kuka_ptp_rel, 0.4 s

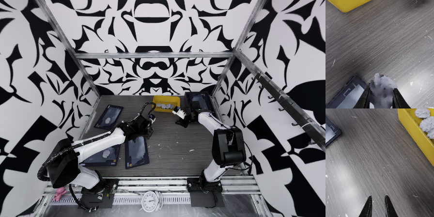R joints 6 100 68 -35 -34 -44, 377 -171 100, 25 59 -76, 85 -51 -12, 20. L joints -46 92 63 -26 -7 -8, 304 29 110, 47 -30 -83, -57 -82 -2, 32. Camera -49 -55 801, 62 -1 -78, -1 -100 1

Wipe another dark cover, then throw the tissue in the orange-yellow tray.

R: GRIP(20.5)
L: PTP_REL {A1 2.95, A2 6.79, A3 4.83, A4 7.12, A5 1.06, A6 1.97}
L: GRIP(0.0)
